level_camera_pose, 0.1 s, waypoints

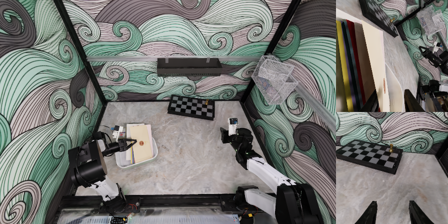R 338 725 507, -9 36 93, 99 -4 11, 46. L -197 769 446, 87 21 45, 41 -81 -42, 36. Camera 890, 0 75 66, 100 0 0
R584681377491536593599496511046 L451692362587521545541419458036

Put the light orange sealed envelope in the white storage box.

R584681377491536593599496511087 L450693363569546557568432473037
